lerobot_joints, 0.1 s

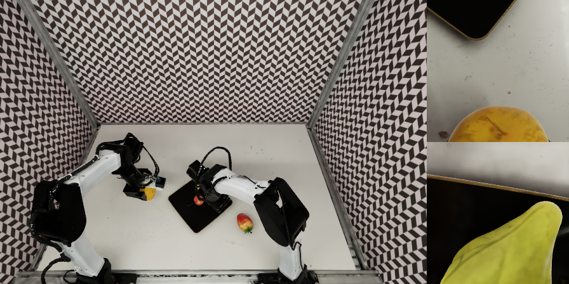R joints 44 110 77 -50 8 85, 285 -55 43, 19 -3 -98, -65 -75 -10, 72. L joints -11 100 75 -64 14 89, 301 206 81, -6 -25 -97, -98 18 1, 55. Camera -112 -58 886, 64 0 -77, 0 -100 0
{"right_j1.pos": 44.5, "right_j2.pos": 109.5, "right_j3.pos": 77.0, "right_j4.pos": -49.8, "right_j5.pos": 8.3, "right_j6.pos": 85.0, "right_grip.pos": 78, "left_j1.pos": -10.7, "left_j2.pos": 100.3, "left_j3.pos": 74.7, "left_j4.pos": -64.0, "left_j5.pos": 13.9, "left_j6.pos": 89.3, "left_grip.pos": 60}

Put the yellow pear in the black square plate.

{"right_j1.pos": 44.5, "right_j2.pos": 109.5, "right_j3.pos": 77.1, "right_j4.pos": -50.5, "right_j5.pos": 8.3, "right_j6.pos": 85.0, "right_grip.pos": 79, "left_j1.pos": -10.6, "left_j2.pos": 98.0, "left_j3.pos": 80.3, "left_j4.pos": -71.6, "left_j5.pos": 13.9, "left_j6.pos": 89.3, "left_grip.pos": 16}
